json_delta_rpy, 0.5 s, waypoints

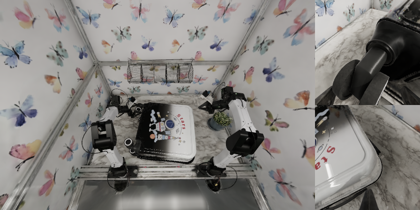R 354 -246 279, 30 70 -65, 84 -52 -17, 0. L 417 222 185, 37 -81 -45, -89 -44 5, 94. Camera -116 65 897, 63 0 -78, -1 -100 0

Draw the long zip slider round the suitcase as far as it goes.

{"right": {"position": {"x": 0.0, "y": 0.0, "z": -0.1}}, "left": {"position": {"x": 6.9, "y": -10.5, "z": 2.3}, "rotation": {"roll": 0.9, "pitch": -1.7, "yaw": 0.0}, "grip": 0.55}}
